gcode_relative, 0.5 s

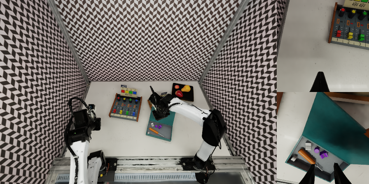R 273 -79 113, 13 0 -99, 35 -93 5, 31. L 214 335 187, 65 1 -76, 0 -100 -1, 0. Camera -123 71 879, 64 0 -77, -1 -100 0

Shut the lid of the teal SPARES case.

T1 G91 G1 X49.4 Y-26.6 Z25.3 A4.7 B-8.3 C-25.1 S31.1
